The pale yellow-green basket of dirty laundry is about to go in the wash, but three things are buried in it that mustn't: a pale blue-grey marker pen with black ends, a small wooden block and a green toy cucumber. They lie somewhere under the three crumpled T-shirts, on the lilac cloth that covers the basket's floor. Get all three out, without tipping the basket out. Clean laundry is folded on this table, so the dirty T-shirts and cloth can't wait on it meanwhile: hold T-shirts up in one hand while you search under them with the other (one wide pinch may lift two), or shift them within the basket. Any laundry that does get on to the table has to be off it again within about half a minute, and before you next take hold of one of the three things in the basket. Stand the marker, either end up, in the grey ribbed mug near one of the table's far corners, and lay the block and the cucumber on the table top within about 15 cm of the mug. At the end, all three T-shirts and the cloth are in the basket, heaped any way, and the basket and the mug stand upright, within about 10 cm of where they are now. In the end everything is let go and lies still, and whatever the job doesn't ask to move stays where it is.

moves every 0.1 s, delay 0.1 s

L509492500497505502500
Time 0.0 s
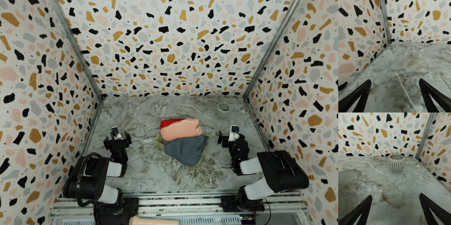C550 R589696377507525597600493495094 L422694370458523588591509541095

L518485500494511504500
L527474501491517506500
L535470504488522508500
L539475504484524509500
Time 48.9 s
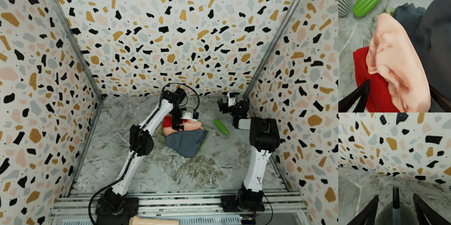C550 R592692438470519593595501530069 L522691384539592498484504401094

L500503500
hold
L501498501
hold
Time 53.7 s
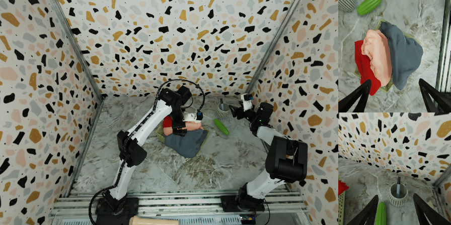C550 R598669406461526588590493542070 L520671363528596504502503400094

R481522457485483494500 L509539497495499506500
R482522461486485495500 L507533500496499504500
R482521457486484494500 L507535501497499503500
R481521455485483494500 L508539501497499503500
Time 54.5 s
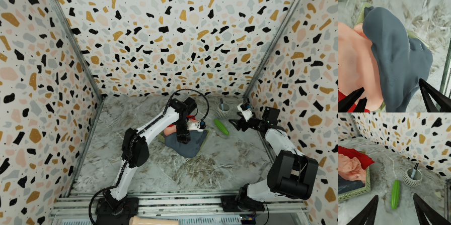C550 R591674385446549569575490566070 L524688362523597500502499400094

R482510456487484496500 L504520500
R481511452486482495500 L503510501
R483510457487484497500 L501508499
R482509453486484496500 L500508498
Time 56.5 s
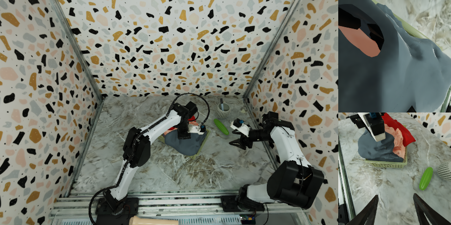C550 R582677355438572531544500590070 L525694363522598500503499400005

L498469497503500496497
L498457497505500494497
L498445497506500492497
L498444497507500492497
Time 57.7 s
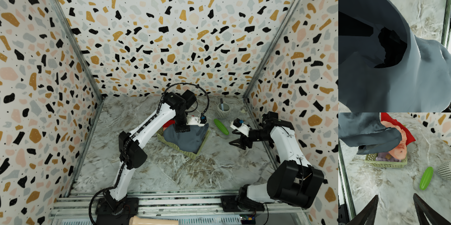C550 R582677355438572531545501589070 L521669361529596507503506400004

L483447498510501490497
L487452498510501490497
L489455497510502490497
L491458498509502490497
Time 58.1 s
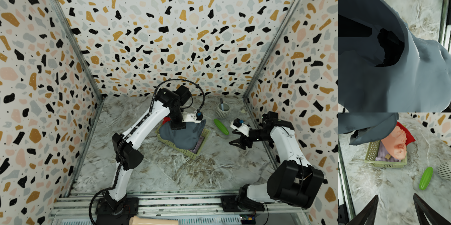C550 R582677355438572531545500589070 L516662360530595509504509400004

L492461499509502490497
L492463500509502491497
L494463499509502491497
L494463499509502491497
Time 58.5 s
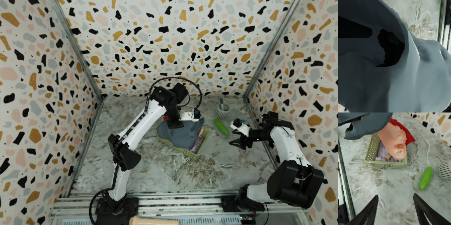C550 R582677355438572531545500589070 L514659360531594510504510401004

L495462499509502490497
L494462499510501490497
L496463499510501490497
L498466499509502491497
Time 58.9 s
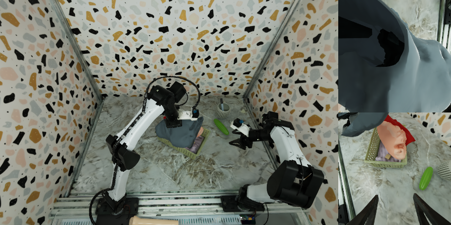C550 R582677355438572531545500589070 L512656360533594512504511401004

L499471499508502492497
L500474500507502492497
L501475501508501492497
L501475501508501492497
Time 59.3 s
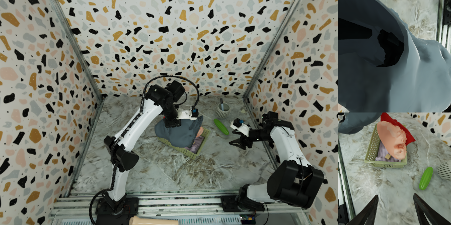C550 R582677355438572531545500589070 L512655359534593512504511401004

L501477501507501493497
L502483502505501494497
L503493503503501497497
L504499504
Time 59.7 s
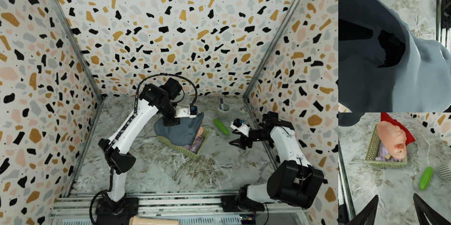C550 R582677355438572531545500589070 L511649359539590517504517401004

L503501503
L502501502
L501502501
L500502500
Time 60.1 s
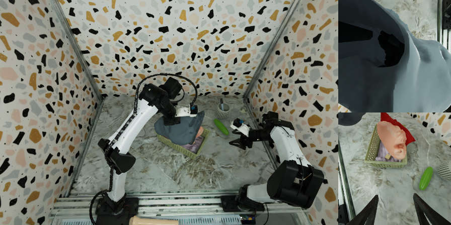C550 R582677355438572531545501589070 L512649360540590518504518402004

L500502500
L500502500
L500502500
L500502500
L500502500
L500502500
L500502500
R495500500499505501484 L486497500500497501497
R489500501498510501484 L472492500502495501497
R489498501499511500491 L468491499502495501497
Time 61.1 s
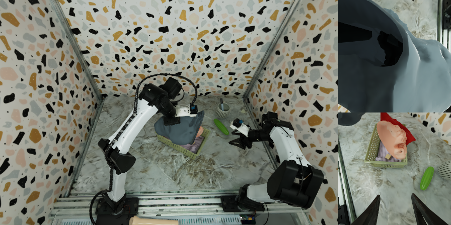C550 R581679354438572530547504588054 L510649360539590518505517402004

R488493504500515500500 L460485498504494501497
R489492507499518500500 L458481498506494500497
R489495508498519500500 L459485497505495501497
R489495509498521500500 L456488499505494502497
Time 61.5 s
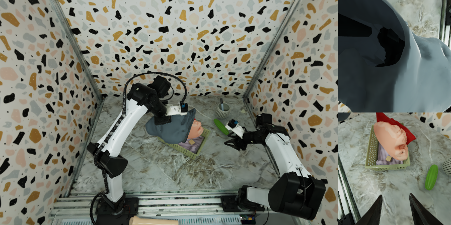C550 R575679353442574534556506582054 L498645360538590523511520403004

R490494511499523500500 L455491500504494503497
R490493511500522500500 L457495500503495503497
R491492513500524501500 L456497500503495503497
R491492514500525501500 L455499498503495504497
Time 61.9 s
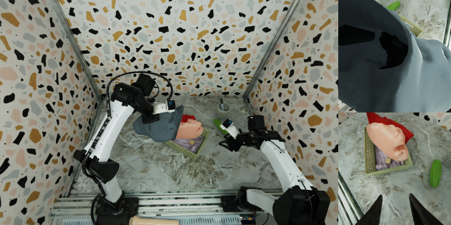C550 R569680353449576539569510572054 L485643361535589529518524404004

R492492514501524501500 L458499498503495503497
R491490514502524501500 L458498499503495503497
R491489515502525501500 L457498499503496503497
R492488515503524501500 L461499499503496502497
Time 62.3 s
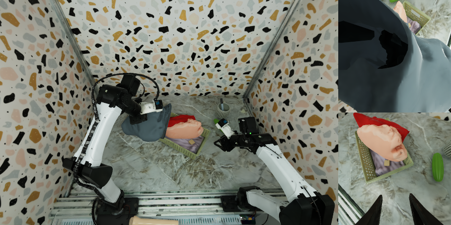C550 R563681352457579543581512558054 L471643361530589533524527407004

R492488516503525501500 L460500498502496502497
R492487516503526501500 L461499498502497501497
R491486516504524502500 L464499498502497501497
R490485518504525502500 L463500497502498501497
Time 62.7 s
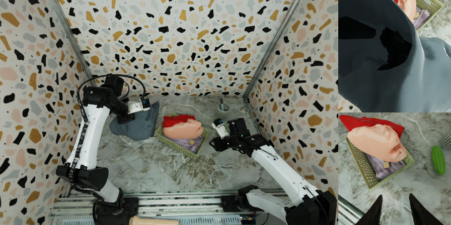C550 R558682351467583545590512542054 L456642363525589538531530410004

R489482520505526502500 L463501496501498501497
R488479521506524503500 L465500496501498501497
R487478520506526504500 L464500496501498501497
R486480519505529504500 L464501495501498501497
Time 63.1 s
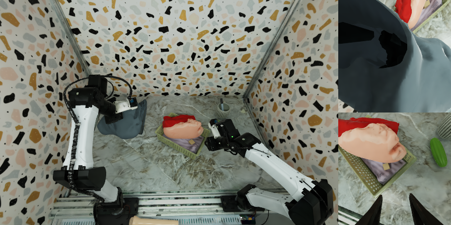C550 R553683353477585548596512525054 L443642363521588542535533412004

R489482517505524503500 L474501494
R489485516504526503500 L488501494
R489487515503529503500 L501501494499502498497
R483490514502531503500 L505501494498502498497
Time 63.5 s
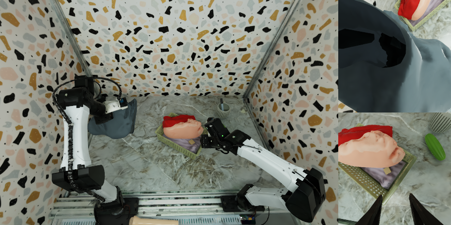C550 R548683354488586549599511504054 L435642363518588544537535414004

R481492514502532503500 L505502494498501498497
R484494513502533502500 L504502494
R485494513502534502500 L504502494
R485495512502534502500 L504502494
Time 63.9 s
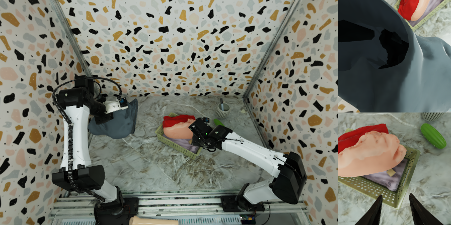C550 R539685355501589547597510478054 L435642363519588543536535414004

R487496511502532502500 L503501495
R494494509503525501500 L503500496
R496494507503522501500 L502499498
R497493507503520500500
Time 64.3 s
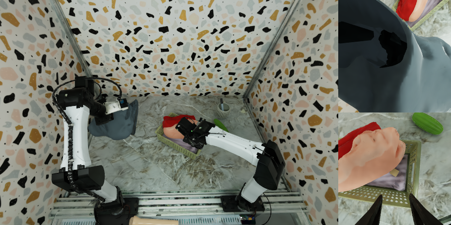C550 R534687357511590542589510455054 L436642362520588542536533413004

R494493508503518500500
R495494507503516499500
R500493506503512499500
R501493506503511498500
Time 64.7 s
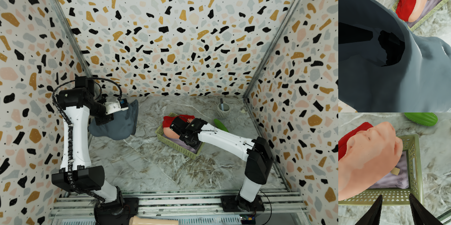C550 R530688357516591538582509443054 L436642362520588542536533413004

R500493506503510498500
R497494507503511498500
R496495506503510498500
R499494506503508498500
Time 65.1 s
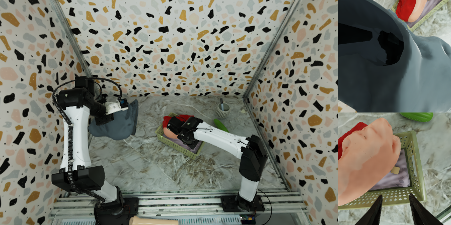C550 R528689357520591536576509436054 L436642362520588542536533413004

R502493505504505498500
R504492505504504498500
R504491506504502498500
R504491506504502498500
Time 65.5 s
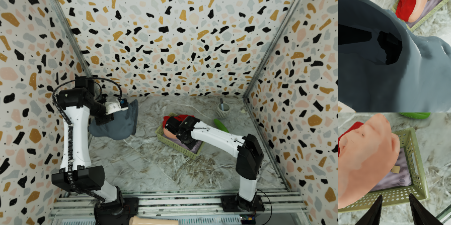C550 R528689357521591535574508433054 L436642362520588542537533413004

R503491507504501498500
R503493506504501499500
R502496505503501499500
R502498503
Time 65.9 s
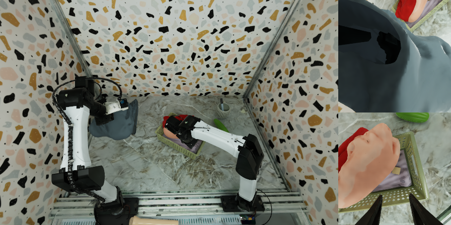C550 R528687358522590537573510433054 L436642362520588542537533413004

R501499502
hold
hold
hold
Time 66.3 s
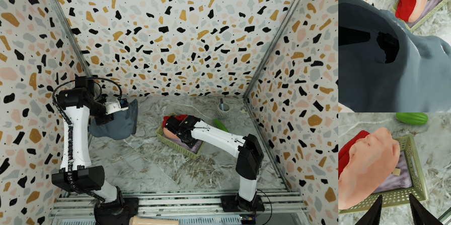C550 R529687359523590538573510433054 L436642362520588542537533413004

R504513506499501500500
R508526511497503500500
R509532511497503499500
R511541514495503499500
R509543514495502500500
R507542514496502502500
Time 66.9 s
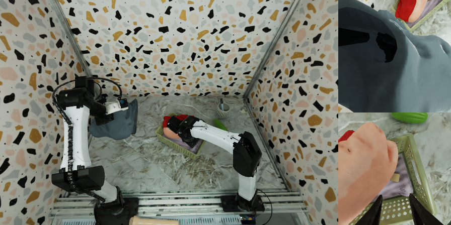C550 R533696364527590535569507428054 L436642362520588542537533413004

R506543512496501502500
R503543509496500503500
R499540506497498503500
R500545504496498503500
